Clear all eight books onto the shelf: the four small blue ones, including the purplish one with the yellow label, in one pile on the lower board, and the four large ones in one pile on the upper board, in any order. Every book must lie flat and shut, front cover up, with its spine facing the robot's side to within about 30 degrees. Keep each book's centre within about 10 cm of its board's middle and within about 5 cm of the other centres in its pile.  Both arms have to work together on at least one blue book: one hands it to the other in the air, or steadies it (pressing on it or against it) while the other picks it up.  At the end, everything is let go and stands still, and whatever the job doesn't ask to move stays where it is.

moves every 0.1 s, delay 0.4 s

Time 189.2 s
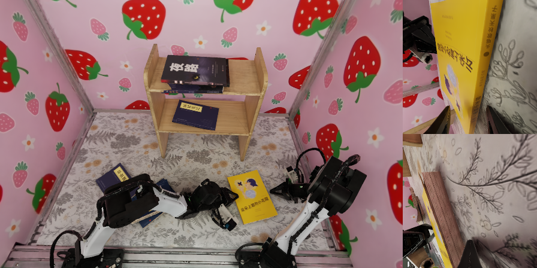C551 R582718348426563523560578483000 L540713337580552530451585480043

R500501498 L499502499
L499502500
L499502500
hold
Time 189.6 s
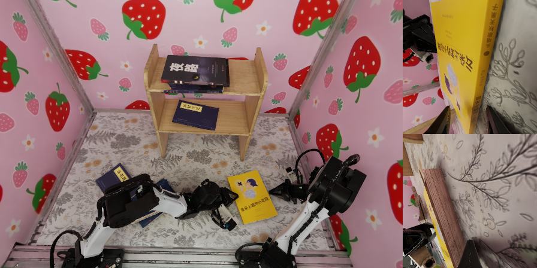C551 R581718347425562523559579482000 L540713337580552531452585480043

hold
R492500497
R482499495 L500502500
R476499495
R477499498502499496500
R486499502503500495500
R485499501
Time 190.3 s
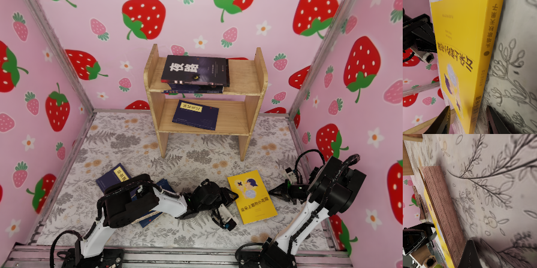C551 R580718346424560522557580481000 L540713337580552531452585480043

R486499500 L501502501495500499500
R486499499 L502502502490501498500
R486499498498499503500 L503502502486500496500
R486499498498498503500 L503502503484499495500
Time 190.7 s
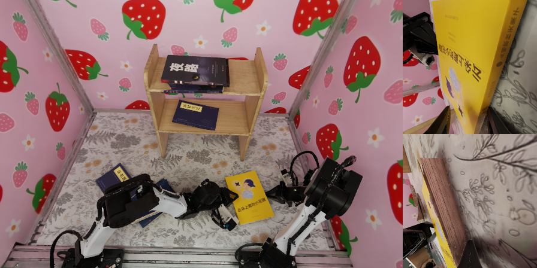C551 R575718345426563523560578482000 L540713337580552531452585480043

R486499498498498503500 L503502503483497495500
R486499498498498503500 L503503504482496495500
R486499498498498503500 L504503504482496495500
R486499497498498503500 L504503504482496495500
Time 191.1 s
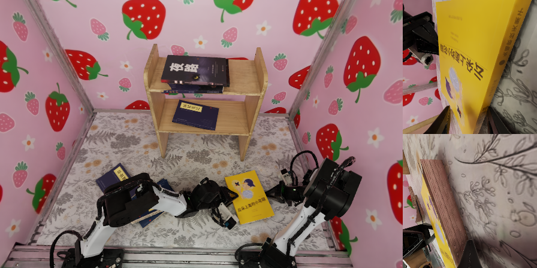C551 R575718345427564524561577482000 L540713338581552527454585473043

R486499497498498503500 L504504504482495495500
R486499497498498503500 L505504504482495495500
R486499497498498503500 L505505504482498496500
R485499496498498503500 L505505503482501496500
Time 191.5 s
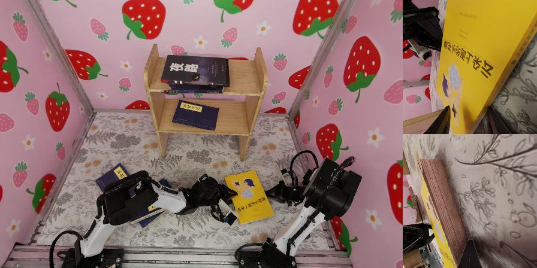C551 R575718345427564524561577482000 L539713338582552523459582460043

R485499496498498503500 L505506503482503497500
R484499496498498503500 L506506502483504497500
R484499496498498503500 L506506501483504498500
R484499496498498503500 L506507501483504498500
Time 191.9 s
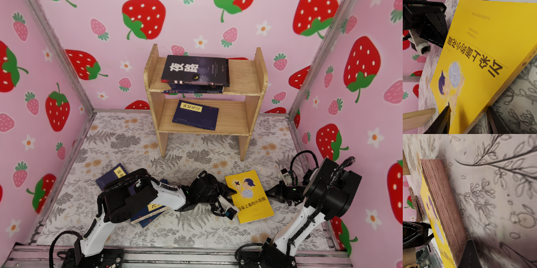C551 R576718345427564525561577482000 L539713340584552516464575444043

R484499496498498503500 L505507502484504499500
R484498496498498503500 L505507502484504500500
R483498496498497503500 L505507501487507501500
R483498496498497503500 L506507500491510502500
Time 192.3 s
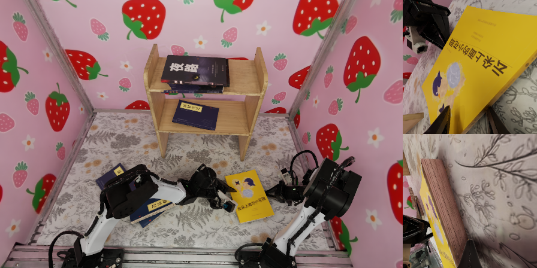C551 R576718346427564525562577482000 L539713341586551504464565433043

R482498495498497503500 L506508500493512502500
R482499494498498503500 L506508499495514502500
R482498494497498503500 L506508499497514502500
R481498494497498504500 L506508498498515502500
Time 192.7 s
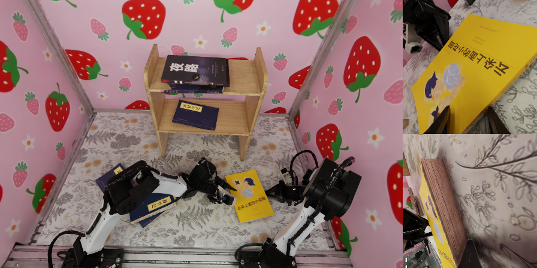C551 R575718346428564525562576482000 L539714341586550490460554426043

R481498494497498504500 L506508498501516501500
R482498493496498505500 L506507498503517501500
R482498493496498505500 L506507497505518500500
R482498493496497505500 L506507497506519500500
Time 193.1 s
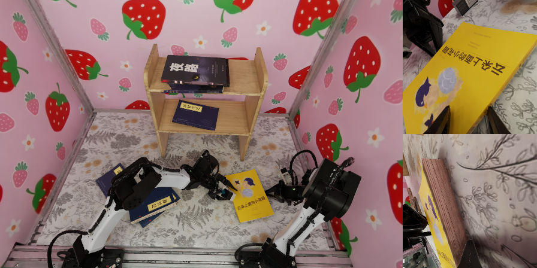C551 R575718346429565526563576483000 L540714341583549473449546427043

R481499493496498505500 L506506497509516498500
R481499492496498505500 L505506497511513497500
R481499492496498505500 L504505496519513492500
R482498493496498505500 L504504495524515489500
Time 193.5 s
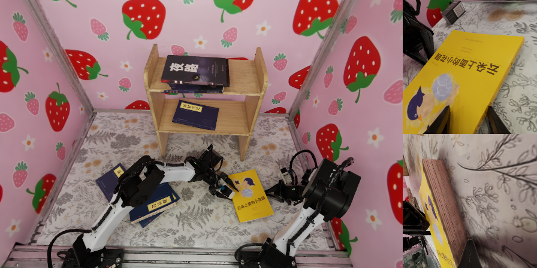C551 R575718346429565526563576483000 L541714341577548458437542435044

R482498493496498505500 L504502495528515487500
R483498493496498505500 L504501495530514487500
R483498493496498505500 L504500495531512487500
R483498492496498505500 L504500495532511488500
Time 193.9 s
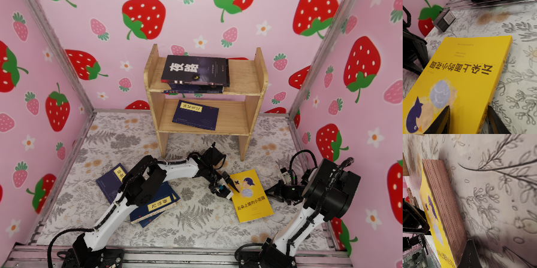C551 R575718346429565526563576483000 L541714341574548452432551447044

R482499491495498505500 L504496495533506489500
R483499491495498505500 L503492496533501490500
R483499491495498504500 L505488498529493492500
R486499492495498504500 L509485502525487494500
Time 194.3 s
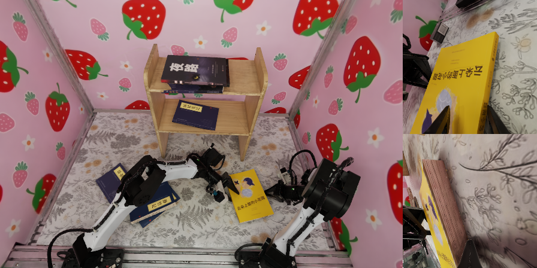C551 R575718347429565526563576484000 L540713339574547453435567465044

R489499493496499503500 L511485506518488495500
R491499494496499503500 L512485507513492496500
R494499495497500502500 L510486508509495496500
R496499497 L507486506506497497500
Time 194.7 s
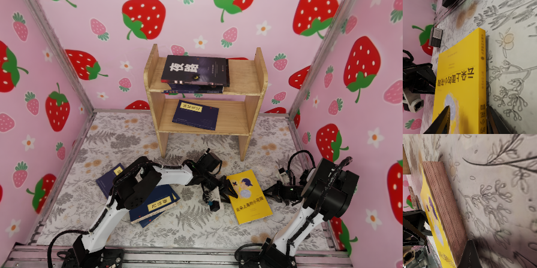C551 R573718346427564525562577484000 L538713337578551464440579483044

R497499498 L506485505505498497500
R498499499 L505485504504498497500
L505486503504499497500
L504486502503500497500
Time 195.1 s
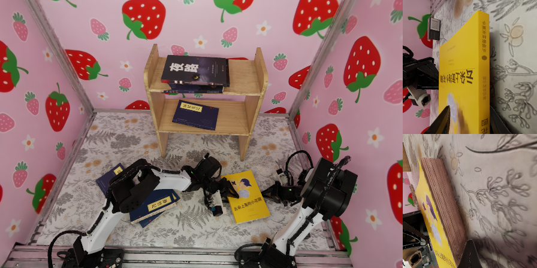C551 R571718345426563523560578482000 L540713337581554475442581487043

L503486502502500497500
L503486501502501497500
L503487500501501496500
L503488499501502497500
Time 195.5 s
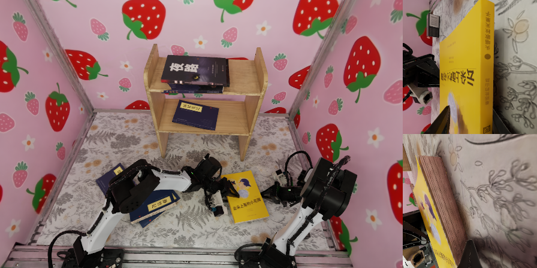C551 R570718344425563522560578481000 L540713338581555478442581488043

L503492499500502497500
L502495498
L502497498
L502497498
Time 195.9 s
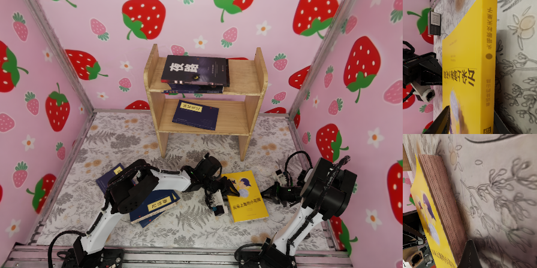C551 R570718344425563522560578481000 L541711338581555480443581489043

L501498499
L501499499
hold
hold
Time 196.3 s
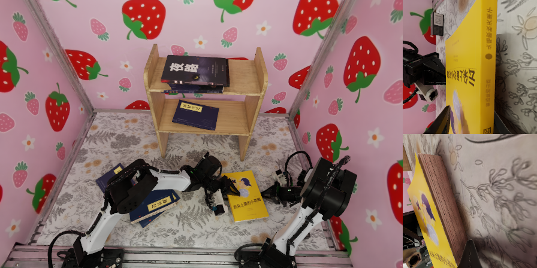C551 R570718344425563522560578481000 L541710338582554480444582489044

hold
L500496501501499497500
L500491501502497493500
L499488501503496490500
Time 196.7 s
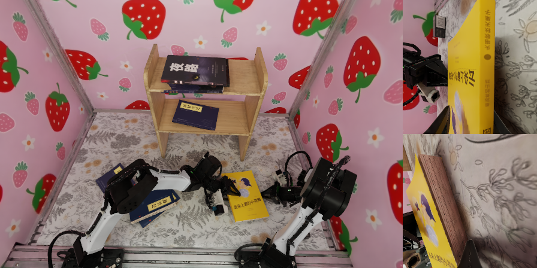C551 R570718344425563522560578481000 L541709338582553478445583489044

L498486501502494489500
L499488505502494486500
R501499501 L500491509503494484500
L498498508503495487483
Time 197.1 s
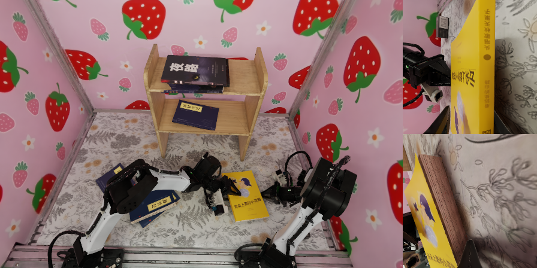C551 R570718344425563522560578481000 L541708338584550479448585490044

L497506505502497492483
L496514505500497497465
L493522504499497500473
R510491499500500499500 L493521504498497501489
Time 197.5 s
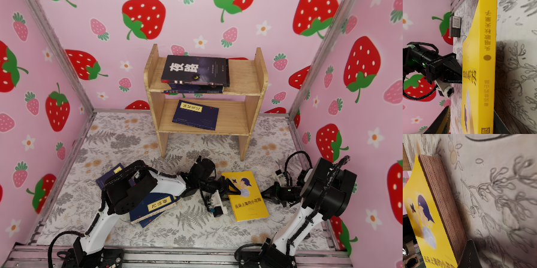C551 R570718344425563521560578481000 L542704338592536484462592492036

R519483496500500497500 L493519504498497502490
R530467494499500492500 L491505505499496500490
R538453492498499487500 L489494505500495497490
R537445490496498483500 L480480504502491494490
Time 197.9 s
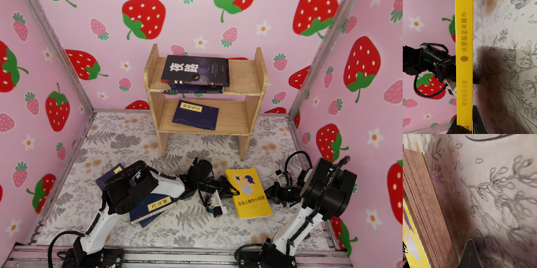C551 R570718343425563521560578481000 L542703337593532484466594493011

R533445486493498482500 L475462504504487490490
R519464484492498489500 L473448507507483486490
R509483486493499495500 L474443511509481484490
R502497488494500500500 L483458514508484487490
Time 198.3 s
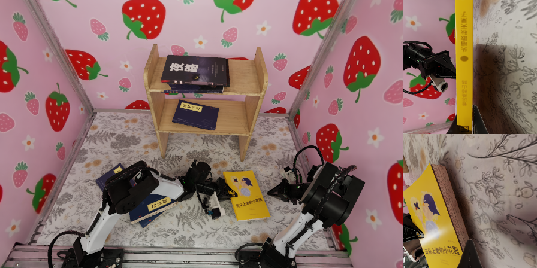C551 R579709343432570522568571480000 L539706336593533484465593490011

R501499493496500501500 L491474514505488491490
R502499497 L497486515504491494490
R502499498 L497493512502492497490
R503499500 L497495511502493497490
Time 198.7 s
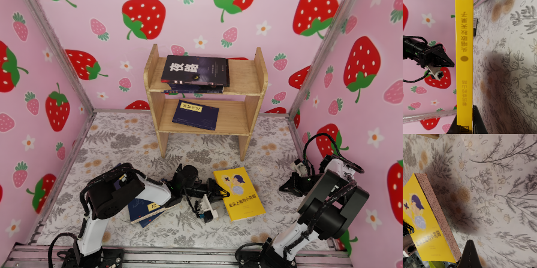C551 R585698341442580518577560479000 L531695334596526494473596489011

R503500501 L497495510502494498490
R502500502 L497495508502495498490
R501501502 L498495506502497498490
L498496504
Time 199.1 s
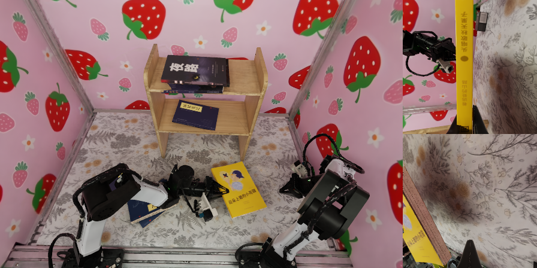C551 R585697339442580516577560477000 L530692335598522499478597490011

L499496503
L500497501
hold
hold
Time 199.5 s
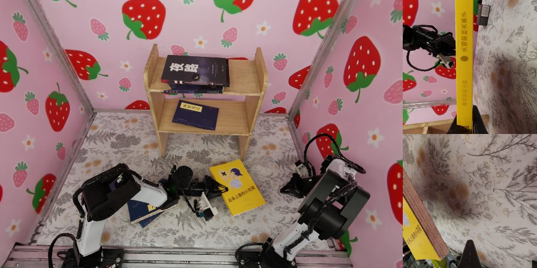C551 R586697339442580516576560477000 L529691337598521504480597490011

hold
hold
hold
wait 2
R515499483505498492514 L496477500501493500490
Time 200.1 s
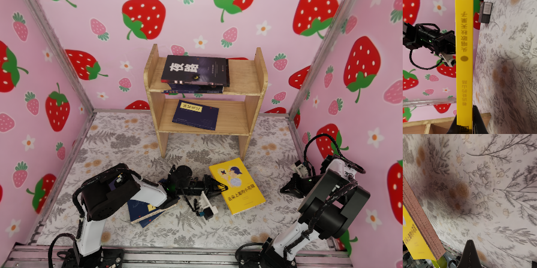C551 R586697339442580516576560477000 L529691337598520505481598491011

R530498466509496483507 L491454502502486500490
R541497442511493472507 L480431501503479499490
R544497428511489464500 L473422500503474499490
R538500421505485461509 L461434498501471501490
R532506418499482461506 L452451499498469503490
R522513428493482467507 L440469500495467505490
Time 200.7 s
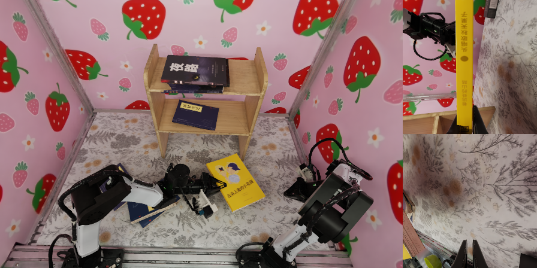C551 R591697333448583520580556479008 L527681338598518512483598492011

R516518438490484473500 L433478500494466506490
R511525459491486481500 L432479502495467505490
R508531474493489487500 L434477504496468504490
R507523487495493491500 L459465514497471505490
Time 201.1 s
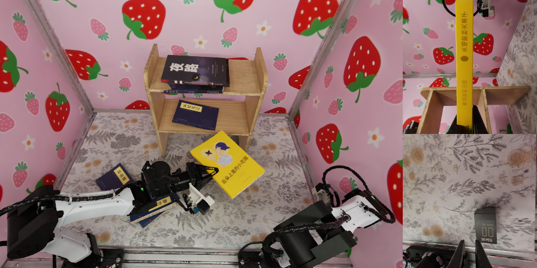C551 R603696306483596524597520487018 L513646333592505539496600497011

R508513493497496493500 L483452521497473506490
R509504497498498493500 L502435525498476506490
R506503497499499495500 L506427523500478504490
R503503497499500497500 L503435521500479505490
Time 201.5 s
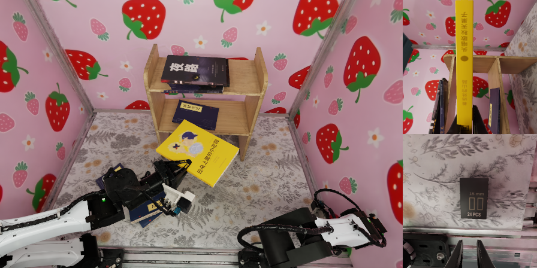C551 R603704296492599515600508497020 L492631331577502563501600496011

R501503497 L501444521499479507490
R500502497 L506468538498481509490
L512487555497484510490
L515510576497486512490
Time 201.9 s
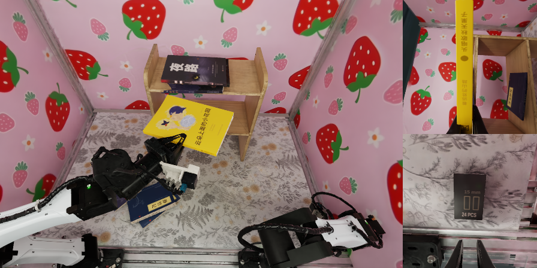C551 R605704296496599515600504499020 L493605336565499576505600498011

L516521590496488512490
L516527584496493510490
L516525573497498507490
L515523556498502504490
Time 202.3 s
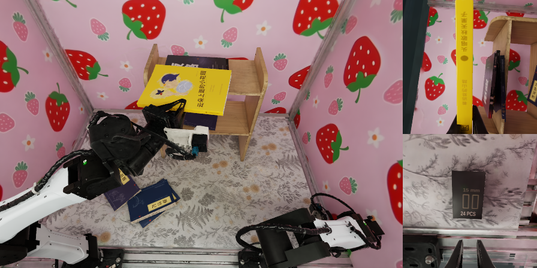C551 R605705295497599514600503499020 L493586347550496586508600500011

L514519546500504503490
L514511528501504501490
L514503515502504500490
L513497506503503499490
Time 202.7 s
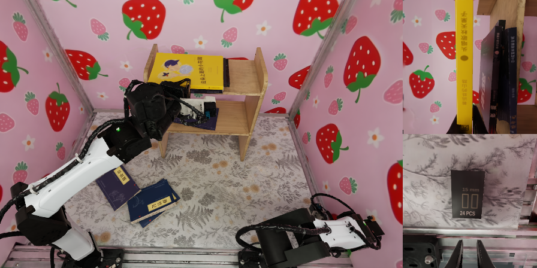C551 R605705295498599514600503499020 L494594377538504592499600496011

L511493504503503499490
L509494504503501499490
L509496505
L508500505
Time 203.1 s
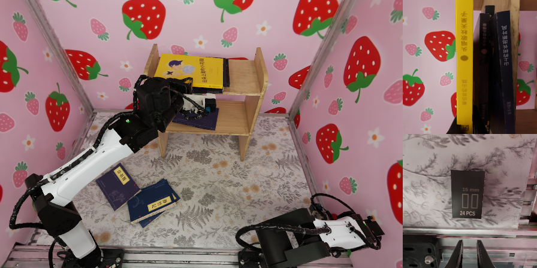C551 R605705295498599514600503499020 L495599383540507591497600494011

L506504504
L503505502
hold
hold
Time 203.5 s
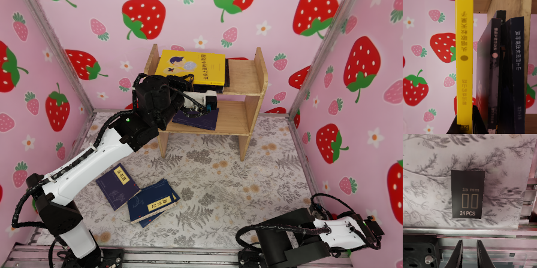C551 R605705295498599514600503499020 L497596384541503591499600497011

hold
R499509500 L502504499
R498519500 L504508499
R499525501 L504512499
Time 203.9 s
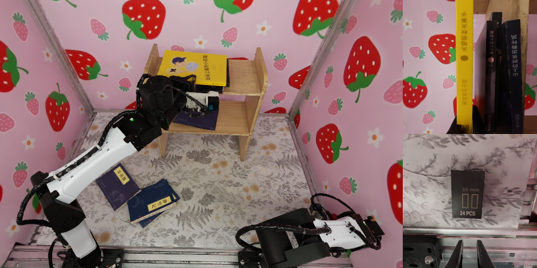C551 R605705295498599514600503499020 L498598385541504591498600497011

R503525502 L504516499
R508520502 L502516499
R509516503501500497500 L500510498
R509510506501500497500 L499505498500500500514
R508506509501500497500 L498504497499500500510
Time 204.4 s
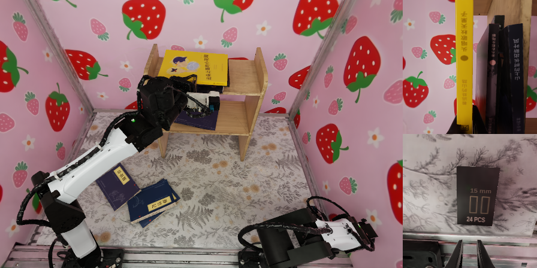C551 R603712294495599513600506499020 L499599385542503591499600497011

R506503514 L498504497499500500522
R504502517 L498509497498500502512
R503502519 L498510494497500502507
R504502520 L498512491496500503500
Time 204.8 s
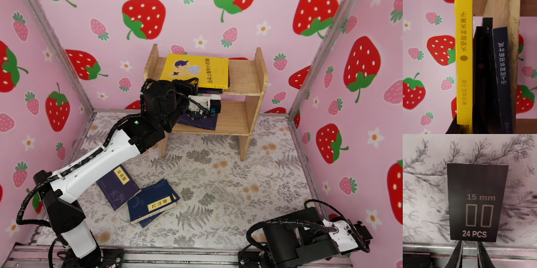C551 R604715295496599513600504499020 L499600385542502591499600498018

R505501519500503500500 L498511484496500503500
R507499518500503499500 L498512478496500503500
R509497515500504498500 L497512472496499503500
R510496513501503497500 L496511470497499503500
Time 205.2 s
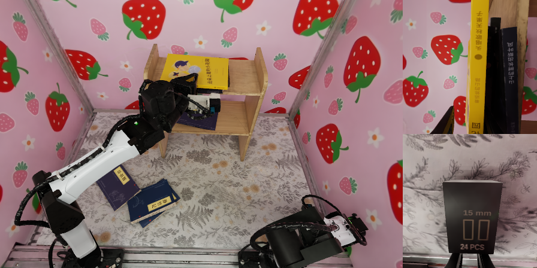C551 R604716299497599514600503501020 L499599385542500591501600500034

R509491506501503497500 L499512479497498503484
R508486500501502498500 L501513488497498503484
R508470499 L501515499496497504482
R506456498 L501520505495497505490
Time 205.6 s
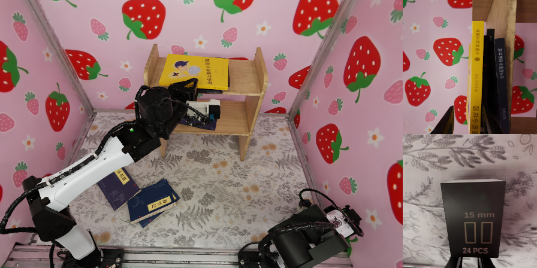C551 R603717304495599513600505501020 L499599375544500590501600499034

R503463499 L501520506495498505495
R498479498 L502520505495498505500
R493495497498499503500 L502520505495499505500
R495499498498499503500 L502520505495499505500
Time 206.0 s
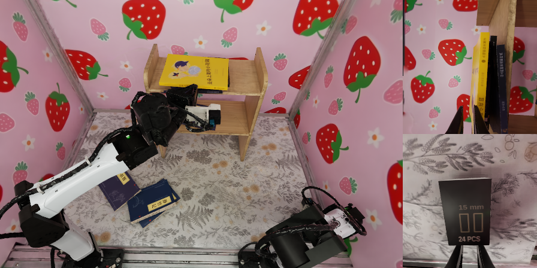C551 R606710304498599514600502499020 L499597372543498590503600501008

R499498500 L503520505495499505500
L503520505495499505500
R502498501 L503520504495499505500
R503498501 L503519504496499505500
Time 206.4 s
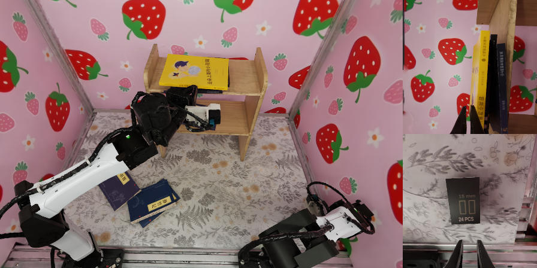C551 R605705303498599514600502499020 L499597372543498590503600501006

R503499501 L503516504496499504500
L503513503497499503500
L502508502
L501502501
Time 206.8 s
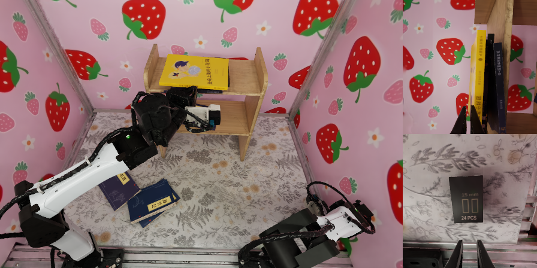C551 R605705303497599514600503499020 L499598372543500590501600500006

hold
L500498500
L500498500
L500498500
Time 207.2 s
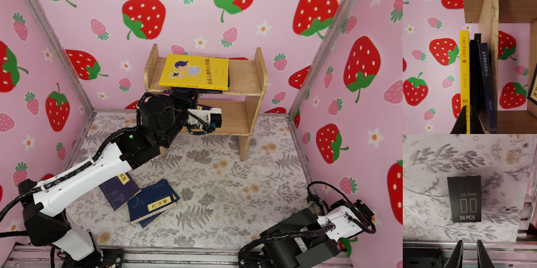C551 R605705303497599513600503499020 L499602373542504591498600496006

L500498500
L500498500
L500498500
L500498500
L500498499
R483494514503493499505 L500498503
R466488528506487499505 L500498507
R444484537509480501509 L501498511
R429486535510479505507 L501497514
R425495533508480507507 L499492517
R429501534506482508500 L499488516502502498500
R430505532505485508506 L500487514502502497500
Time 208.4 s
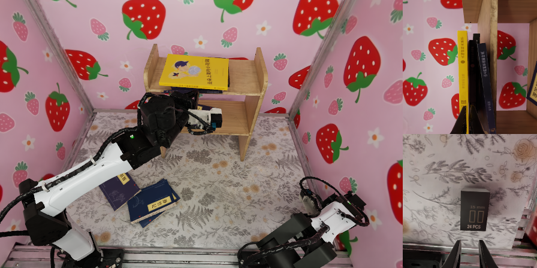C551 R601702310500599516599498512026 L500603374541505591497600496006

R430505531506486507505 L501487513502502498500
R424503523507487508507 L501487511502502498500
R421502517507487509500 L500486510502502498500
R420499509506487510506 L498486506502502498500
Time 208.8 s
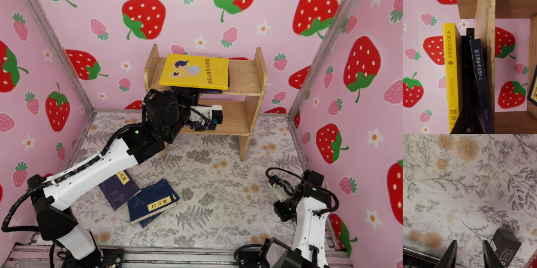C551 R575699325490597523588498548036 L500605380540506591496600495006

R420497506505486510500 L498486502502502498500
R422494511503483509506 L498486500502502498500
R423488519503480508500 L498486499502502498500
R418485523505476508506 L498487499502502498500
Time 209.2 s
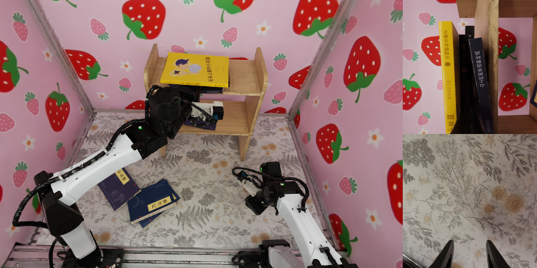C551 R550699330478595524573499568043 L501605383540506591496600495006

R412486518505472509500 L498486499502502498500
R407494503504469508506 L498487499502501498500
R406500494503468508500 L498489499502501498500
R405501489502469507500 L499495500
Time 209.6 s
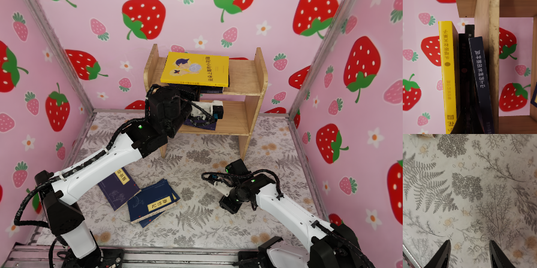C551 R522698332468593515550503587052 L501605384541507591496600495006

R405498490502471507500
R407491496502474506500
R411486499501477504500
R419489495500478502500
